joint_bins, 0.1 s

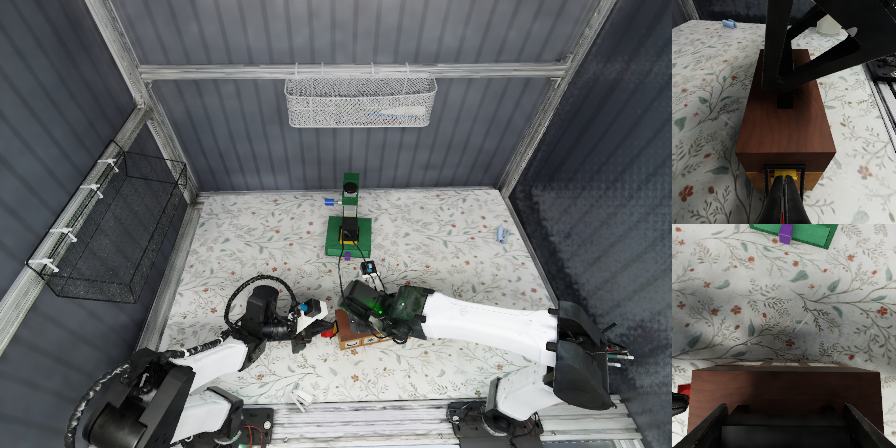R joints 63 89 65 -45 26 48, 219 -30 135, 53 10 -84, 18 -98 0, 80. L joints -24 73 15 22 49 28, 196 75 90, 16 -91 -38, -98 -18 0, 0. Camera -122 54 880, 63 -1 -77, -2 -100 -1

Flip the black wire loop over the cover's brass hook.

128 128 128 128 128 128 105 128 128 128 128 128 128 0
